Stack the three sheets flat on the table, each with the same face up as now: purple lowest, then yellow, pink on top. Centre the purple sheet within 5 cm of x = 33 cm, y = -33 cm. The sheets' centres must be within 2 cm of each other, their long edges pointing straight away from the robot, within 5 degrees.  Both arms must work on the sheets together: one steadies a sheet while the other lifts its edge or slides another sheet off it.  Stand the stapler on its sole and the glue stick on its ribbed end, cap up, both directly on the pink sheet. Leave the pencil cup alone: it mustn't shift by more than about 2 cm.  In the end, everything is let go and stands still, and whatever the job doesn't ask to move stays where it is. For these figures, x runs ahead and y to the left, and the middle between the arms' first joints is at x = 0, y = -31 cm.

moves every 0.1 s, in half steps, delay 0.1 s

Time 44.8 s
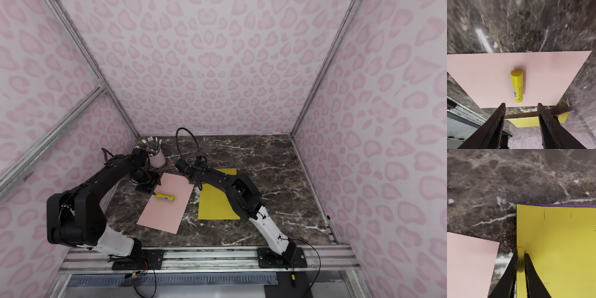C551 R469694351506591541600493501008 L414683329520598499522497598048

L508498489490498494500
L505498491493498494500
L504498494
hold
hold
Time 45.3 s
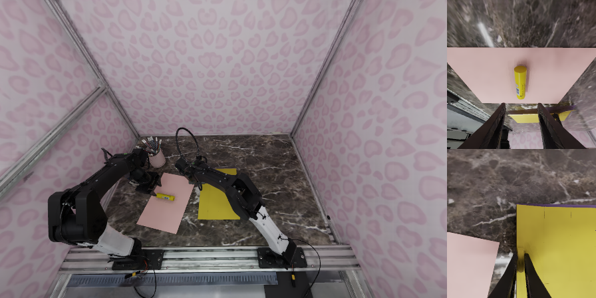C551 R469694351506591541600493501008 L415682327524597495520501598048

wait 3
R500506504
R500514509
R499522512
R499528516
R500526513500500500528
R501518511500500500528
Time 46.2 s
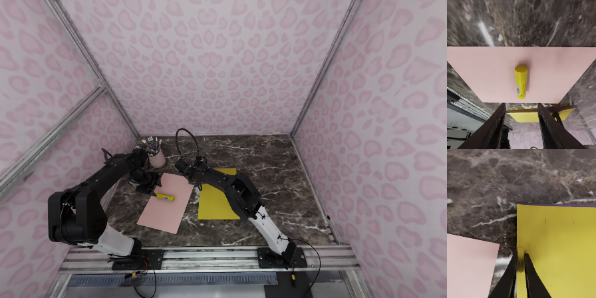C551 R468696352506591541600493501018 L415682327524597494520501598048

R500510509500500500518
R502506508
R502506508
R503508507
R503472505
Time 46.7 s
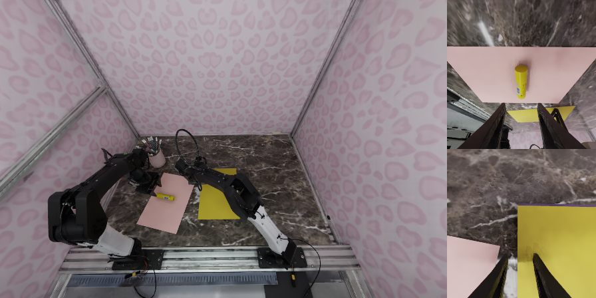C551 R468697352506591541600493501035 L415682327524597494520501598048

R502436504
R490420478496504506500
R483426450491508509500
R480456421485512510500
R468468400483514515500
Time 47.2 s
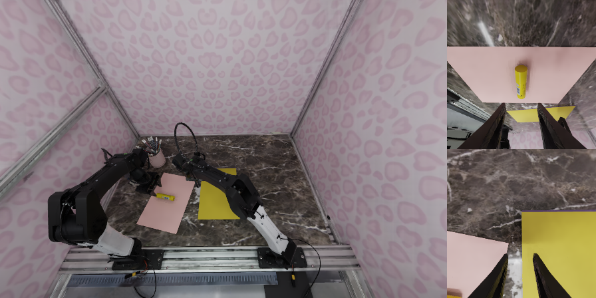C551 R465688351505591540600496498035 L415682327524597494520501598048

R459472395483516519500
R458468398484518523500
R464464402485520525500
R470462410487520524500
R481462432490518520500
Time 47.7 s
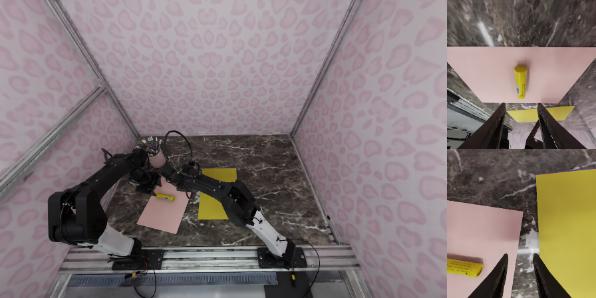C551 R456688333498594533599505491035 L415682328524597495520500598048

R483466442489516519505
R487470449490514516505
R488472448491512513500
R489470450491510513500
R491470453493508512500
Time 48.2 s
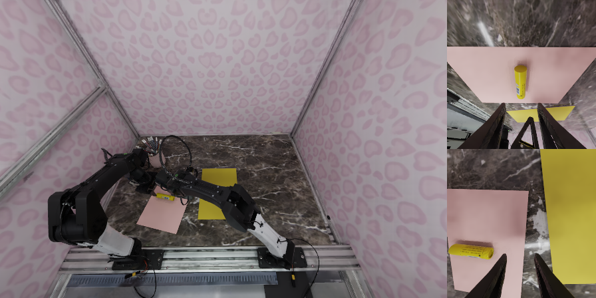C551 R451687326494595530598511484040 L415682328524597495520500598048

R494468461492508511500
R497468466494506510500
R495468467494506510500
R494468465496504511500
R494466465496504511500
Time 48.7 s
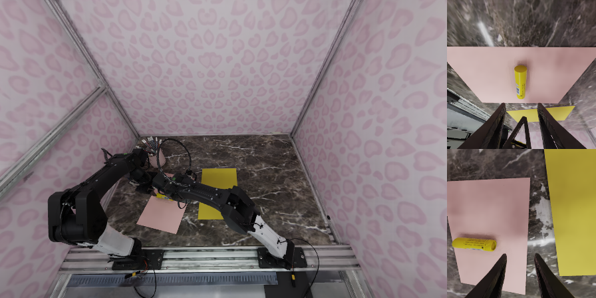C551 R450687322493596528597513480040 L415682328524597495520500598048

R498468472495504509500
R499466479497502508500
R501468484497502508500
R502468486497502508500
R502468486497502508500
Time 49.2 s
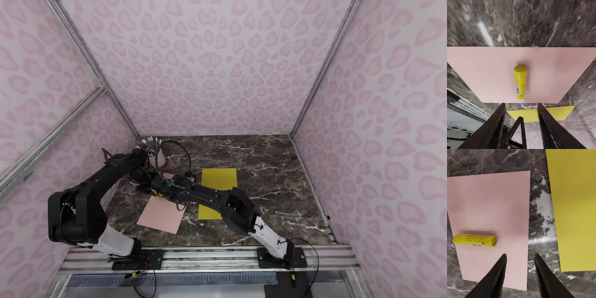C551 R449687320492596527597514479040 L415682328524597495520500598048

R502468486497502508500
R503472488498500505500
R502484490
R503498492
R504510494
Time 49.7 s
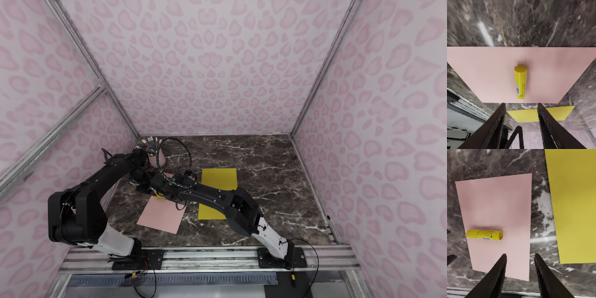C551 R449681319488595527596518479040 L415682328524597495520500598048

R505510497
R504508500
R503506501
R502504499
R500504500
